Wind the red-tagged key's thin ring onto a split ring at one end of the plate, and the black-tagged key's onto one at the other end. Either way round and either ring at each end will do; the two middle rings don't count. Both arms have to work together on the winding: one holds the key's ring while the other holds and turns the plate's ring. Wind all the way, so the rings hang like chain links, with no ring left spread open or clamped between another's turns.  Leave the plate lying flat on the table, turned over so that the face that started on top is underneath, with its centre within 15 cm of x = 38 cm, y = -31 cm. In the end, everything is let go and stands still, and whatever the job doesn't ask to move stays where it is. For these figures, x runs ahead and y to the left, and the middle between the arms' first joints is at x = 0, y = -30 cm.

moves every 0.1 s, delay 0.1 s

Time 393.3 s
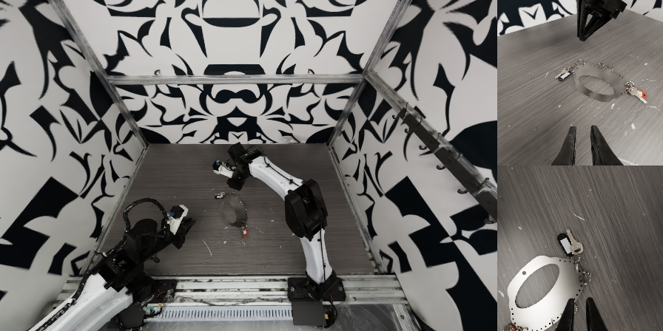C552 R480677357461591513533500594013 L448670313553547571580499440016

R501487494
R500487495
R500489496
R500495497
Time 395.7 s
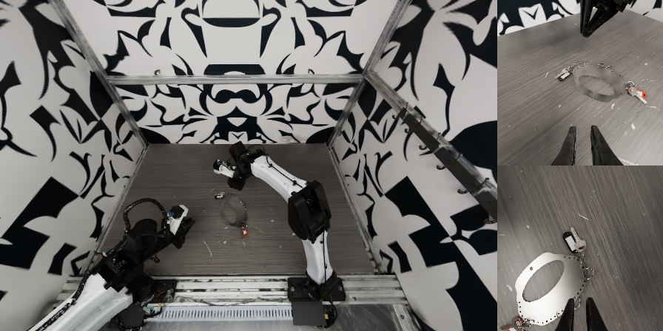C552 R481674355460591513532501595013 L448670313553547571580499440016

hold
hold
hold
hold
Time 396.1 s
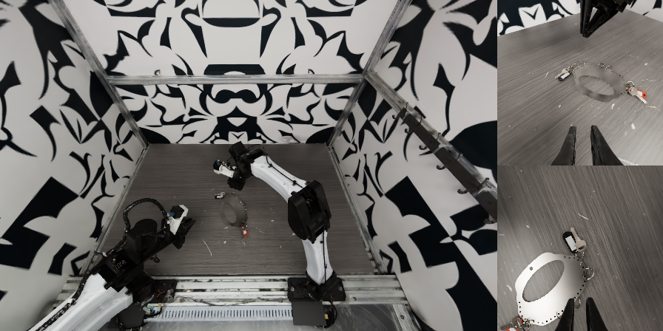C552 R481674355460591513532501595013 L448670313553547571580499440016

hold
hold
hold
hold
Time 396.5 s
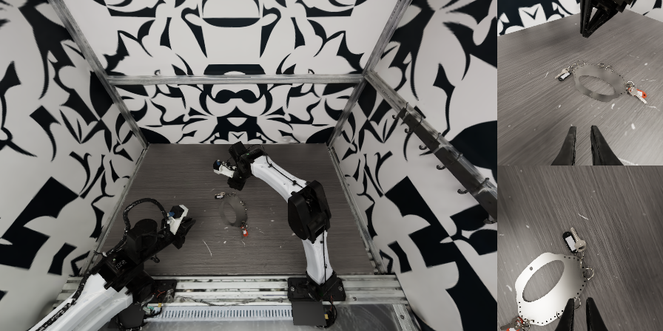C552 R481674355460591513532501595013 L448670313553547571580499440016

done
